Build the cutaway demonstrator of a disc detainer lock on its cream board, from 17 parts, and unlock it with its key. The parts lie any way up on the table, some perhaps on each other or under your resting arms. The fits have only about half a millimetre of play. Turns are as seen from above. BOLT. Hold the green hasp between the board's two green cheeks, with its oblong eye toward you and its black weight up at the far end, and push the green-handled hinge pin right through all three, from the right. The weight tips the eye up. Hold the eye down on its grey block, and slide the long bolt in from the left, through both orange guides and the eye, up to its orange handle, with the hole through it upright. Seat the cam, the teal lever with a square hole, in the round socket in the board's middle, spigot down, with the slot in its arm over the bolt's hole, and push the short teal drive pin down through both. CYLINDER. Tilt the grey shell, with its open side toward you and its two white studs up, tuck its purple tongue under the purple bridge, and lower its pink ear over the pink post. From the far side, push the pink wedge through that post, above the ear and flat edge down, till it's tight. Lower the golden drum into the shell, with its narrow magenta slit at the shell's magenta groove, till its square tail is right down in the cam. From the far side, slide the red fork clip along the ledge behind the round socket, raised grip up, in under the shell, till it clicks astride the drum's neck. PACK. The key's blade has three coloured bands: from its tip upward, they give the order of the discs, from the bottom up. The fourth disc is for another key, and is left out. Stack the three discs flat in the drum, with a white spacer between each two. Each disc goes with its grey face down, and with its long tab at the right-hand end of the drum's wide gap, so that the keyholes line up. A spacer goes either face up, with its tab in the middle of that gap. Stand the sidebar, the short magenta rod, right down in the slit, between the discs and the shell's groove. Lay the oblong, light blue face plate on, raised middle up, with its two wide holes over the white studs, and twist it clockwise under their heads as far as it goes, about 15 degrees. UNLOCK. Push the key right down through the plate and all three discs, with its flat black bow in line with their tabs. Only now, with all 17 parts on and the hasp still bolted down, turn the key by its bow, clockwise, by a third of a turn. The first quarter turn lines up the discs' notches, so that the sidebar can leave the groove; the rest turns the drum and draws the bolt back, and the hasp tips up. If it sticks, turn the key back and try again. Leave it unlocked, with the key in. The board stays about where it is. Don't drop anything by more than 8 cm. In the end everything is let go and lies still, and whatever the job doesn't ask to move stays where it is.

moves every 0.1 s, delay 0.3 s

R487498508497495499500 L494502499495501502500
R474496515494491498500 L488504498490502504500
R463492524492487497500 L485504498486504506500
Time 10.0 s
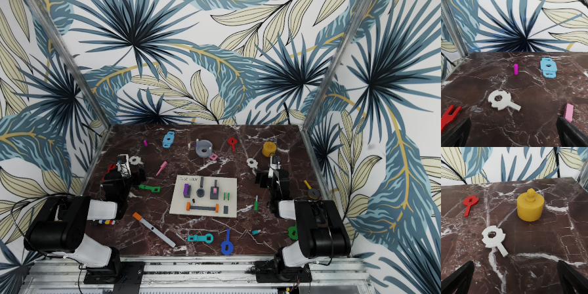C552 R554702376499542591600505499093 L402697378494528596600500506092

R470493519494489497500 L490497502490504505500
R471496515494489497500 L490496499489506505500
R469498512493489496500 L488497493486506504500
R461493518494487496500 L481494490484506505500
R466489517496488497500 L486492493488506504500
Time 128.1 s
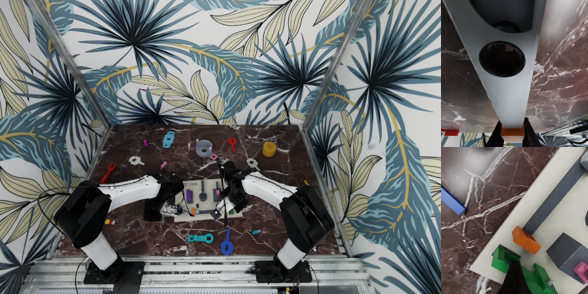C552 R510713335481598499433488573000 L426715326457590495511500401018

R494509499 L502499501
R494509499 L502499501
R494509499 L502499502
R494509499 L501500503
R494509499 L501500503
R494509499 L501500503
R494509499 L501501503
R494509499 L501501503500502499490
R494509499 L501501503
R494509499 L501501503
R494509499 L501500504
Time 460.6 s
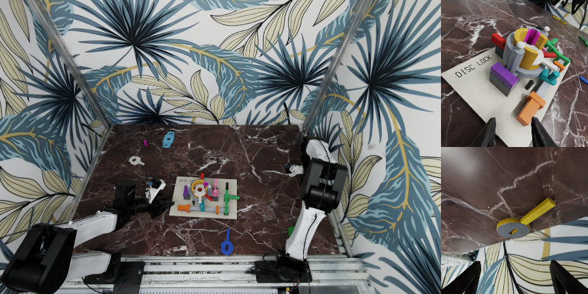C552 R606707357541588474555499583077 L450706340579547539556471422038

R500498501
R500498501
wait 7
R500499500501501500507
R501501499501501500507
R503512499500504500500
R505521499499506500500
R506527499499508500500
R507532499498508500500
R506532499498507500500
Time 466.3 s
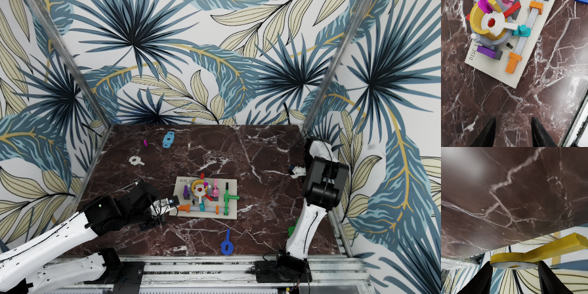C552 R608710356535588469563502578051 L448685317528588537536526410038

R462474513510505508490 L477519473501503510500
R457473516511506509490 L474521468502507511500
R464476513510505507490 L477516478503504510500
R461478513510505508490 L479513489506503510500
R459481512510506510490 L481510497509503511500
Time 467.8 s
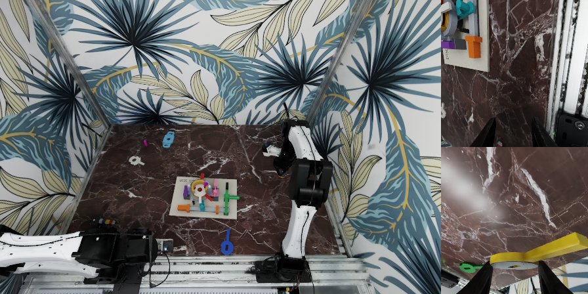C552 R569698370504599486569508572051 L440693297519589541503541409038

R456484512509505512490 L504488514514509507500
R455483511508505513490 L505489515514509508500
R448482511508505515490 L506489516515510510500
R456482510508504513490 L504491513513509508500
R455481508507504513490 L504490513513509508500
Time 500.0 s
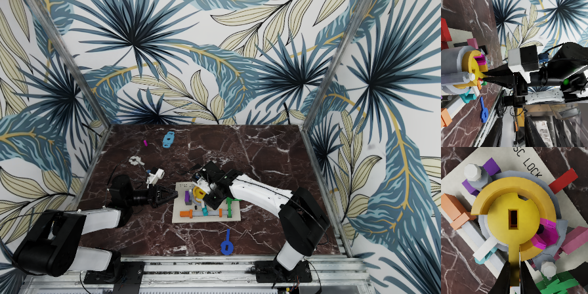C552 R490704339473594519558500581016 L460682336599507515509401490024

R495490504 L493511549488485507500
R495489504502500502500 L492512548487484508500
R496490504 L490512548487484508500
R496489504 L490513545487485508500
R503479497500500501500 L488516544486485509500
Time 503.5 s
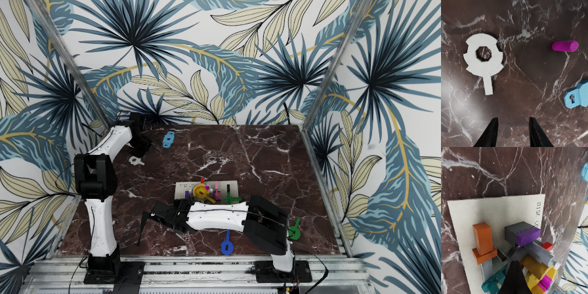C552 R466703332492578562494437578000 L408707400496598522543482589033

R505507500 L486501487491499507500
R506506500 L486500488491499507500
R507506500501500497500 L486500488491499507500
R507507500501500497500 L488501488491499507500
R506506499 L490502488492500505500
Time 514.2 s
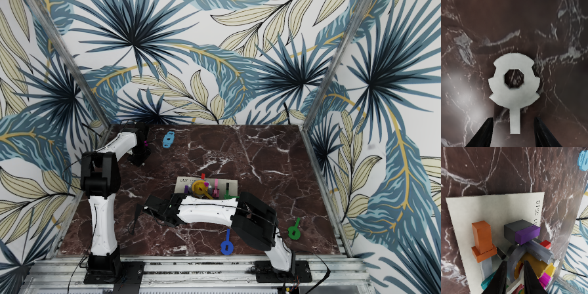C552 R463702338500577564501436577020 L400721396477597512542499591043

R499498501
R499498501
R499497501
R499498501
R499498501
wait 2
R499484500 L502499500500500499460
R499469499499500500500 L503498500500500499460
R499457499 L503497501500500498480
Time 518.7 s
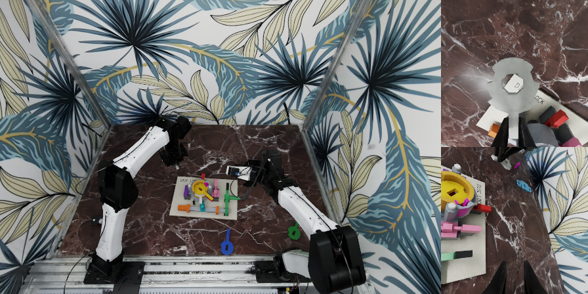C552 R515680363433548557517435574020 L452693374494600505585503553010

R497518496506497503500 L523485469498512497491
R497529492502498502500 L525485465498513497491
R498528491 L523485468499512497491
R498513494502499502500 L523484466498513496491
R498498498505499503500 L522484464498513496491
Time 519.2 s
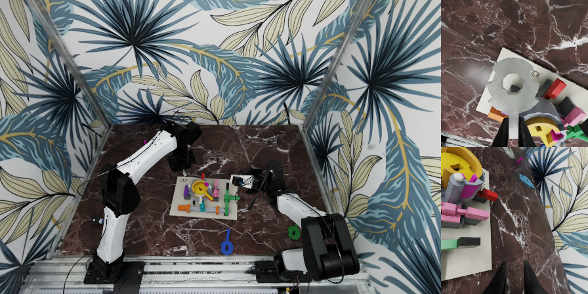C552 R518694363432545558517433572020 L463691364496600501592503540010

R499494499505499503500 L523484460497515497491
R499497497503499502500 L518485467498512497491
R499500496 L517487470499511497491
R499500495 L514489474500510497491
R499500496 L514489474500510498491
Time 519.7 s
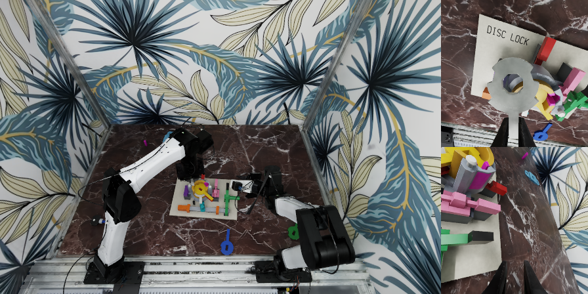C552 R518699362432545558517433572020 L473689351499600497597502524010

R499499497 L515489476501510497491
R499498499 L511489480501508497491
R499498499 L505492488501505498491
L502495495502503498491
L500497498502502497491
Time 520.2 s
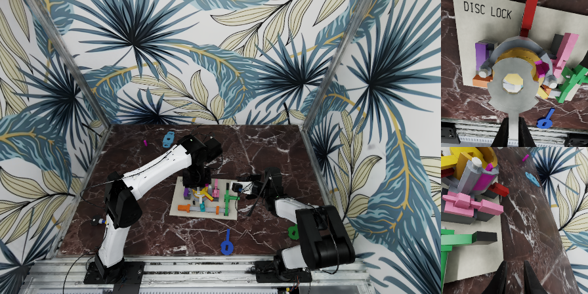C552 R518700361431543558517432572020 L479689343499600495599502512010

L501499499502501497491
L502498501503501497491
L503497502503501496491
L502496502503501496491
L502494501503501496491
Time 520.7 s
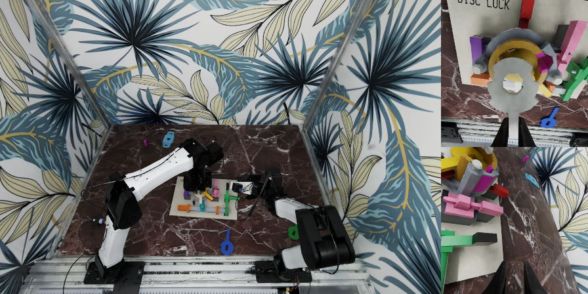C552 R518700361430543557517432572020 L479691341497600493599503510010

L503491500503501496491
L503490500503501496491
L502489499503501497491
L501489499503501497491
L501490500502501497491
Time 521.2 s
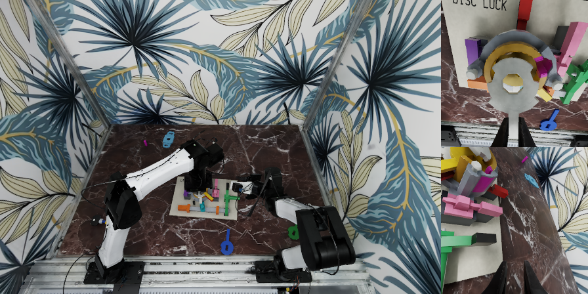C552 R518699361430543558518432571020 L479693341498600494600503509010

L500494500
hold
hold
hold
hold
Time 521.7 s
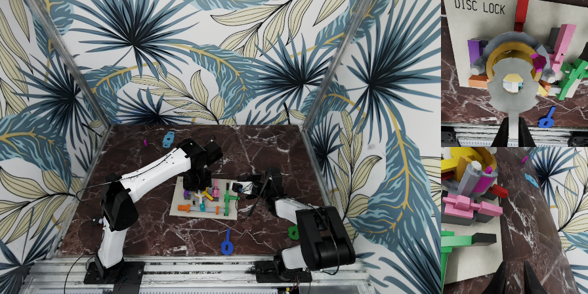C552 R518699361430543558518432571020 L480690341501600496600499509010

hold
L502506500
L503510500
L503509500
L502510501
L501510502
L499509501
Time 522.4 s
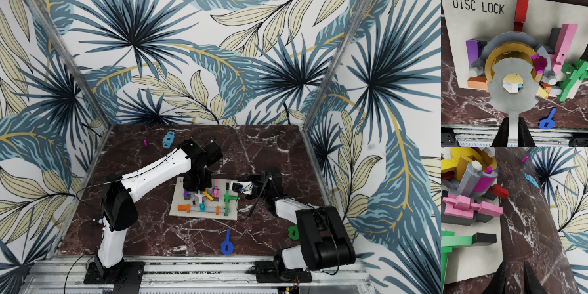C552 R518699361430543558518432572020 L480691341501600496600500508010

L500505501
L501502501
L500502504502500500491
L499503506503500501491
L498503506504500501491
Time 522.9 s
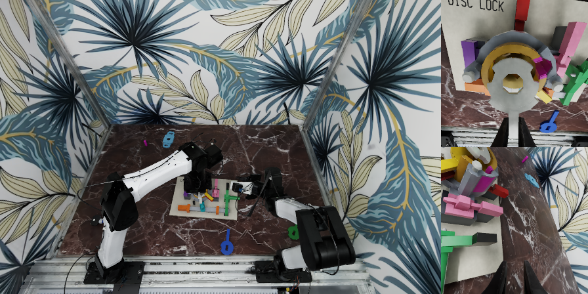C552 R518699361430543557517432572020 L480694341500600496600500508010

L500502504503500501491
L500501502502500500491
L501498503
L500498503
L500498503
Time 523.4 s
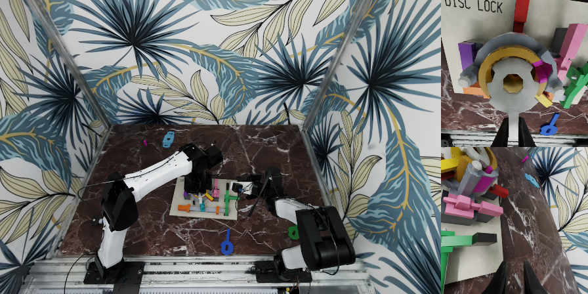C552 R518699361430543557517432572020 L480696341501600496600500508010

L500498503
L500498503
L500498503
L500498503
L500498502
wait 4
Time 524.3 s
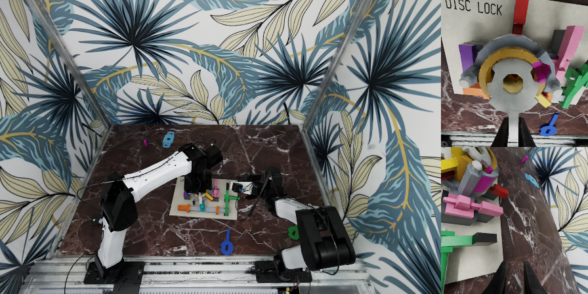C552 R518699361430543557517432572020 L480695342501600497600499508010

L501500499
L502500497
L503503499503499501491
L505505501506498500491
L506506502507498500491
L506507502508498500491
L505508502508498500491
L504507502506498500491
L504506502506499500491
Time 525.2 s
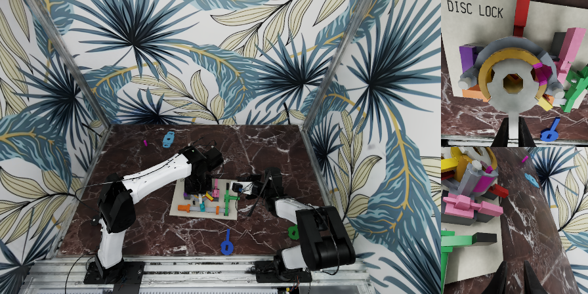C552 R518699361430543558518432572020 L480696342500600502600500509010

L504506502507499500491
L504507501508499500491
L504506501509498500491
L504505501508498500491
L504505501508498500491
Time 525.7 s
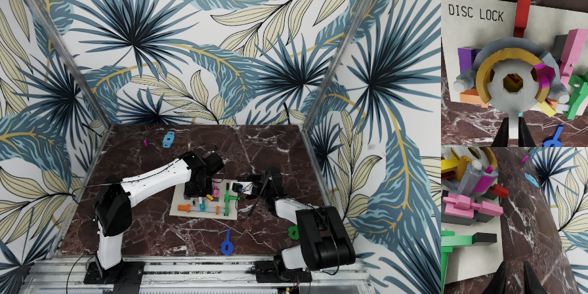C552 R518699361430543558518432572020 L480699341499600509600500509010

L504505500508499500491
L504506500508499500491
L503506498507499500491
L503506496506499501491
L501505498504499501491
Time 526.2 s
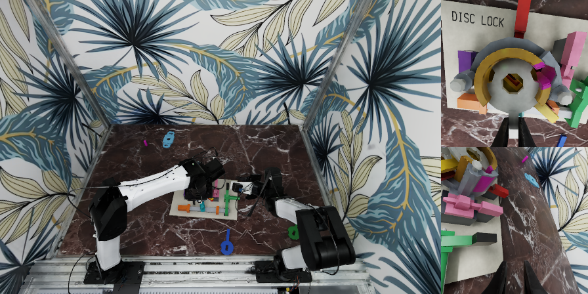C552 R518699361430543558518432572020 L480701341499598519600500509010

L500503500
L500503500
L500502500
L500502499
L500502499
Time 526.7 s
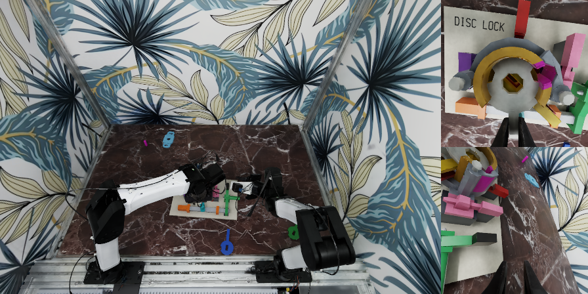C552 R518699361430543558518432572020 L480702341498597525600500509010

L500502499
L500502499
L500502499
L500502499
L500502499
L500502499
L500502499
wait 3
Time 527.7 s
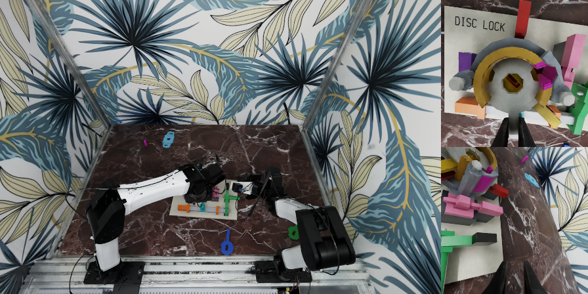C552 R518699361430543558518432572020 L480702341498597525600500510010

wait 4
R508501501498500492500 L501498501500501500526
R517503502496501484500 L503494502500501500526
R523501500495500477500 L503494502500501499519
R527500497495498473500 L503494502
R529504486491496471500 L503495502
R530507477488493470500 L503495502
R528506470487492473500 L503481497
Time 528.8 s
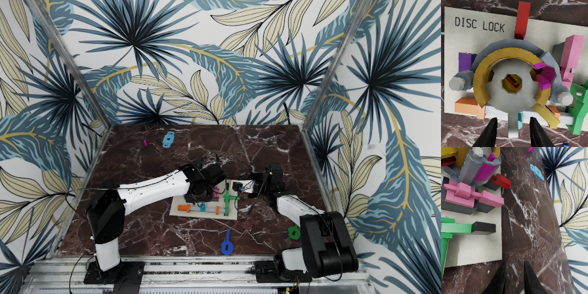C552 R521698362437553557509432573020 L480702341498597526600499510035

R525503466487490476500 L502467493500501500500
R519503469489491481500 L502464491
R514500470490490483505 L496471507499501500500
R510498470490489485505 L488480523498501500500
R508496473491488486500 L487486531497502500500
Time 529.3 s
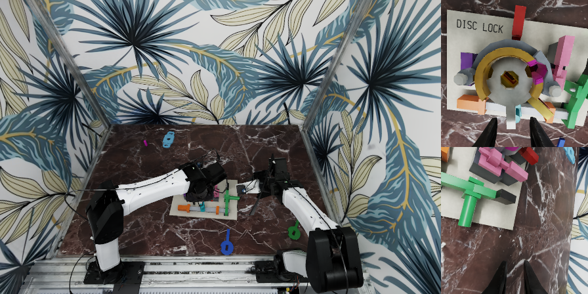C552 R531696355453574547483440578020 L482697341499597526600499509035

R505495475492488488500 L487493539498503499500
R503497474492488489500 L489501538498504499500
R501497474491488489500 L491503539499505498500
R501496479493490491500 L495501531499505497500
R498498480493490492506 L494499533500504497500
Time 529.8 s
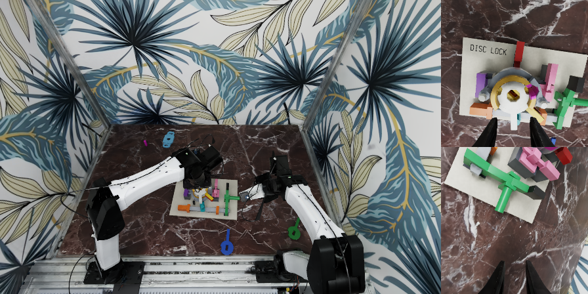C552 R535695347462585535465451580024 L479689351501596528600497509035

R496502479491489493506 L492498535501504496500
R494503477490488492500 L488499541502504496500
R496502483491490494500 L490500532501503497500
R493503483491490494500 L489500533502503497500
R489504482491488495500 L488499534502504497500
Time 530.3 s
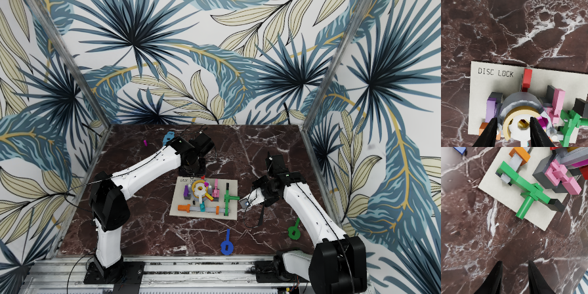C552 R534695340467591525451461578029 L473689364502596528600496508035

R484505480490486495500 L484499539503504497500
R489504484492490496500 L487500533502503497500
R489505483492490495509 L485501532503503497500
R487506481491488495509 L485501533503504497500
R482508479490486495505 L481501538504504497500
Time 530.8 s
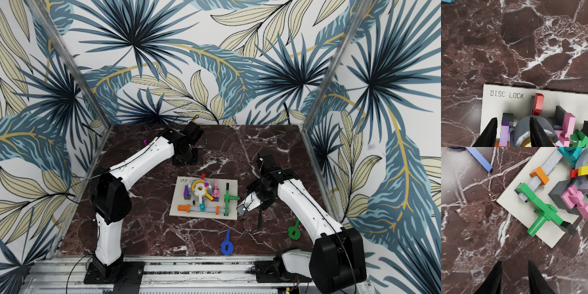C552 R530696335469594512439471574029 L465689376503595531600495508035

R487506484492489496500 L486500533504503497500
R489505482492490495506 L483502533504503497500
R488505480492489495506 L482503533504504497500
R485507477490486494500 L479504538505504497500
R490506481491490495500 L484503532504503497500
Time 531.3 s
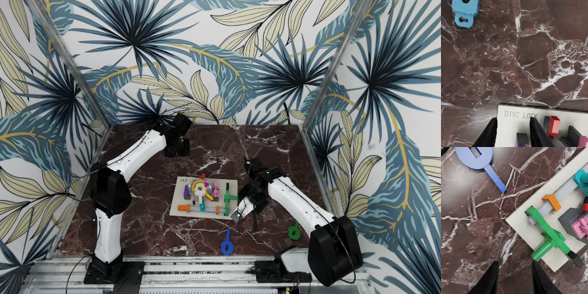C552 R524699330473596502429479567039 L456689387503594534600494508035

R491506481492490494507 L481504532505503498500
R491505478492488494507 L480504532506504498500
R488507474491486493500 L475505536507504498500
R493505479492490494500 L480504530505503498500
R495506478492490494507 L477505530505503498500
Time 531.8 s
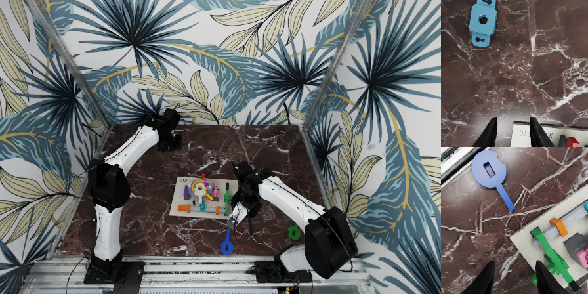C552 R518702324477597492419486558048 L447691397503593537600494507035

R496507476491490493507 L476504531506503498500
R494511471489487493500 L471505534507503499500
R497509476491490493500 L478503529506503499500
R501504484493494495500 L475504528506503499500
R504500489495497496500 L473503528507504499500
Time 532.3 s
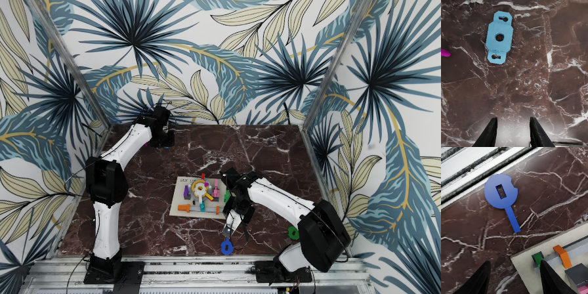C552 R513705317484597483412493546056 L436694405502592540600495507035

R505500491495498497500 L467504531508504500500
R505500491495498497500 L474503526506503499500
R505500491495498496500 L472504525506503500500
R504500492495498497500 L471504526507503500500
R502499494497499498500 L468503527508504500500
